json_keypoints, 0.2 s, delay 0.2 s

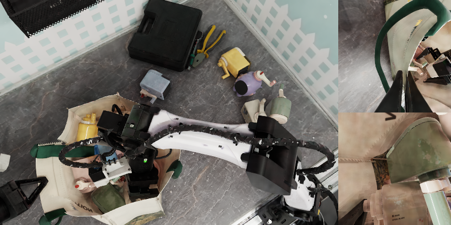R 247 43 113, -44 49 -76, 80 -17 -58, 87. L 367 209 188, 21 -76 -62, -22 -65 73, 4. Camera 160 1 820, 29 -18 -94, -53 -85 0
{"right": {"points": [299.5, -15.3, 203.4, 204.1, 52.3, 143.5, 289.6, 33.8, 82.0]}, "left": {"points": [342.1, 300.3, 261.5, 364.6, 201.5, 196.1, 369.8, 216.8, 179.0]}}

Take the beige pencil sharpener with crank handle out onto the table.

{"right": {"points": [314.6, -22.2, 247.2, 220.5, 42.8, 185.1, 300.3, 24.9, 126.8]}, "left": {"points": [342.1, 300.3, 261.5, 365.0, 202.7, 194.9, 369.4, 215.7, 180.3]}}
